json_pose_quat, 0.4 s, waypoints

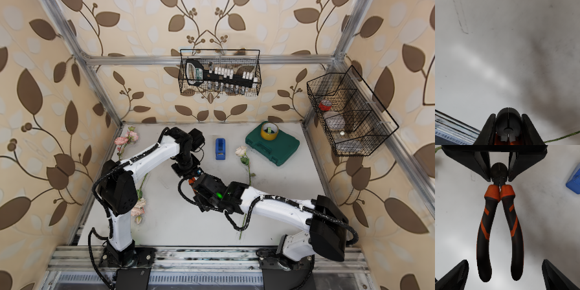R 206 -3 154, 49 35 -80, 62 -79 3, 77. L 299 82 135, -1 1 -100, 65 -76 -1, 25. Camera -139 -61 899, 62 2 -78, 1 -100 -2
{"right": {"position": [0.206, -0.003, 0.154], "rotation": [0.091, -0.895, -0.314, -0.304], "gripper": 0.077}, "left": {"position": [0.299, 0.082, 0.135], "rotation": [0.006, -0.939, -0.344, 0.005], "gripper": 0.025}}

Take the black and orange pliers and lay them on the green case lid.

{"right": {"position": [0.226, 0.023, 0.132], "rotation": [0.112, -0.885, -0.326, -0.314], "gripper": 0.079}, "left": {"position": [0.299, 0.083, 0.136], "rotation": [0.004, -0.939, -0.343, 0.005], "gripper": 0.000}}
